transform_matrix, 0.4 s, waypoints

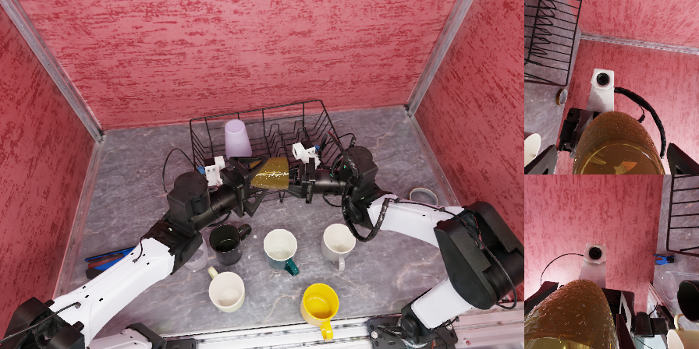R 313 -12 249, 17 99 -2, -1 -2 -100, 7. L 307 16 279, 55 -83 -11, 17 -2 99, 93. Camera -82 43 854, 56 -4 -83, -9 -100 -2
right matrix: 0.985 -0.008 0.171 0.313 -0.171 -0.018 0.985 -0.012 -0.005 -1.000 -0.019 0.249; gripper: 0.007
left matrix: 0.816 0.170 0.552 0.307 0.563 -0.023 -0.826 0.016 -0.127 0.985 -0.115 0.279; gripper: 0.093

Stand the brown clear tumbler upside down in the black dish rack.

right matrix: 0.983 -0.003 0.181 0.313 -0.181 -0.020 0.983 -0.011 0.000 -1.000 -0.020 0.248; gripper: 0.000
left matrix: 0.807 0.155 0.570 0.311 0.578 -0.008 -0.816 0.012 -0.121 0.988 -0.096 0.285; gripper: 0.053
